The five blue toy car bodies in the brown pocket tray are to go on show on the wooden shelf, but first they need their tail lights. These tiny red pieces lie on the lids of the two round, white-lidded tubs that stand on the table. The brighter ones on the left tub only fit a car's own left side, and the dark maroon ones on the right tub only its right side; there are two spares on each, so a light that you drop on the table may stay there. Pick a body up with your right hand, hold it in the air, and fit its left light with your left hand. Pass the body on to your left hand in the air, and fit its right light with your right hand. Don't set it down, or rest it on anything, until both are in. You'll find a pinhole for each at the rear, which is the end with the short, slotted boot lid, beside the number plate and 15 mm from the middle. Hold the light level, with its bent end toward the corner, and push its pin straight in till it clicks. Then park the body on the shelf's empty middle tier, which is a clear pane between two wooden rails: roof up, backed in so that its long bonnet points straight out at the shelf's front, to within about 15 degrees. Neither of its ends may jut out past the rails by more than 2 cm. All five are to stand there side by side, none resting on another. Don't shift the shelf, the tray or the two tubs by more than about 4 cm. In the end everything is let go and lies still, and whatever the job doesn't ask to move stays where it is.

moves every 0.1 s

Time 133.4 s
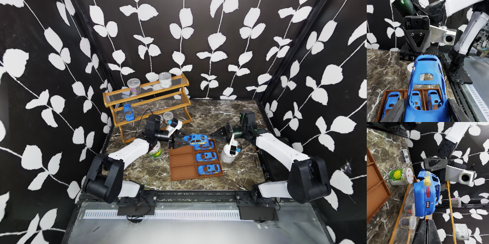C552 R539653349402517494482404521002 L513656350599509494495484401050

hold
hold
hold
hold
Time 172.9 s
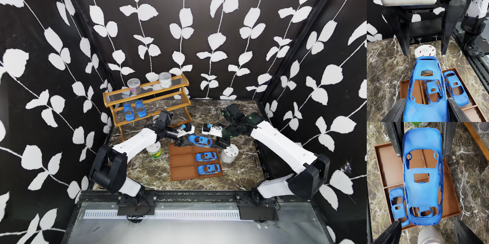C552 R541661351451587512519497598065 L521663353594535496491512401050

R566506505490525475500 L492483487483503482490
R569535511486530465500 L488471477482507477490
R568554514482530458500 L486459475486510474490
R552560504483509456460 L487456488491504478490
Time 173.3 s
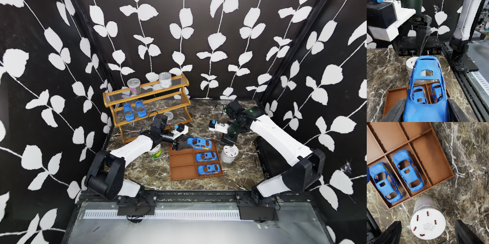C552 R556670357482598510542498591055 L517658347598516489490498401050

R540553495486489456460 L487461502493496483490
R526536489490483469472 L490474509495494490490
R516525486492484479492 L492485509496495494490
R514516486494491488500 L496491506497498497490
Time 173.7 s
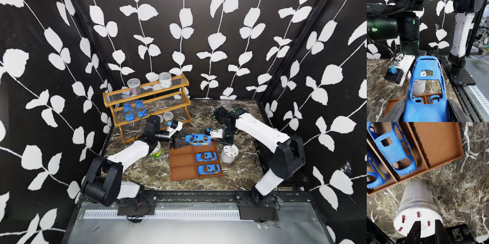C552 R561682358509600503532495595018 L514651348600505493494494400050

R513514486494495491500 L497495504498499498490
R511511488494496493500 L498497503
R509508489495497495500 L498498503
R508507490495497495500 L498500503
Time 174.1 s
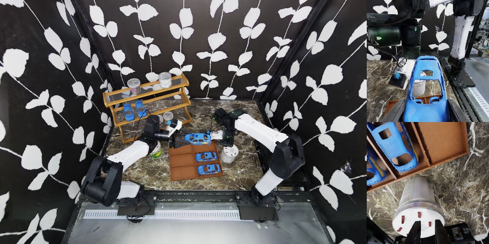C552 R562684357511599502531495595018 L514650348600504493494494400050

R508507489495497495500 L498500503
R508507489495497495500 L498501503
R507507489495497495500 L499502502
R506506490495498496500 L500502501
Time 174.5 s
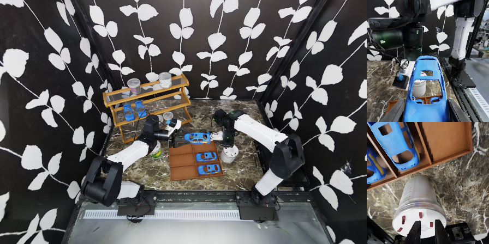C552 R562685356513599501529496596018 L513650349600503494494494400050

R505503492496498497500 L500502501
R504501494497499498500 L500502501
R503500496 L500502501
R502500498 L500502501
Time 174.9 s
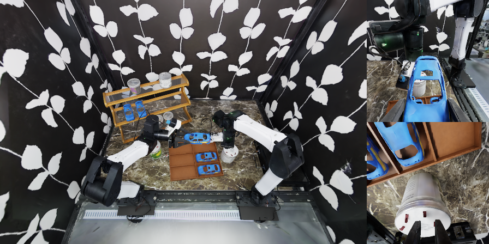C552 R563686355515599498528497596018 L513650349600503494494493400050

hold
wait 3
R500503499499500499500
R501506498497500498500
R501509498496500498500
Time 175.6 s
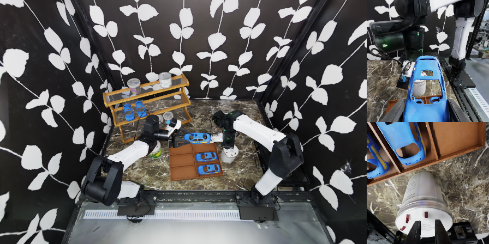C552 R563687354516599496528499596018 L513650349600503494494493400050

R501511498496500497500
R501508499497500498500
R500506500
R499503500
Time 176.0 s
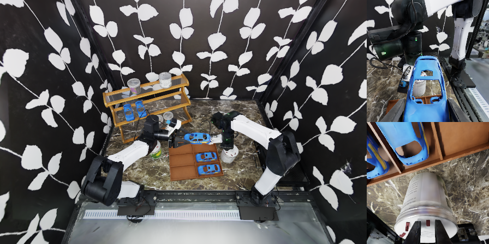C552 R564689354519598493528502596018 L513650349600503494494493400050

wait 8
R500500500
R500500500499500500500
R500500500499500500495
R500500500499500500495
R500500500499500500494
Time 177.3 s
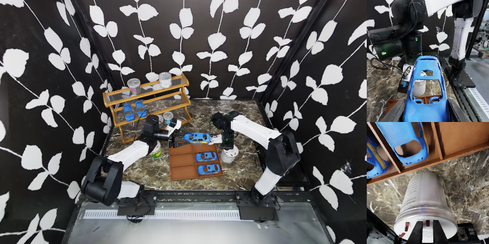C552 R564689354519598493527501596013 L513650349600503494494492400050

R500500500499500500495
R500500500499500500495
R500500499499500500495
R500500499499500501495
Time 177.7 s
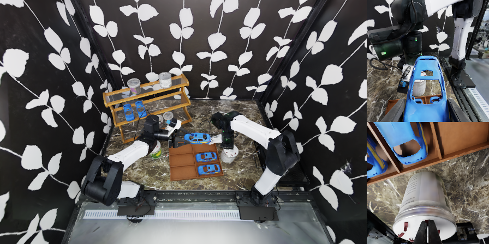C552 R564689354520598494527501596003 L513650349600503494494492400050

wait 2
R499500498
R499500498
R498496498500500502507
R498492499502500502500
R500489496501500502500
R502487494500500501500
R488483505503502516500
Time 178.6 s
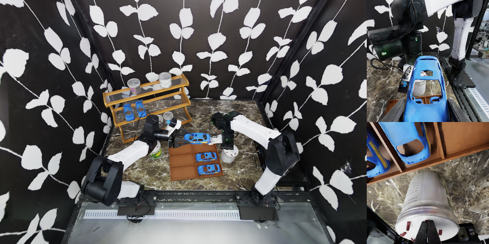C552 R564689353518598491527504596002 L513650349600503494494492400050

R473479517507504531500
R470473533515505549500
R473468544522504561500
R475461539531491563500
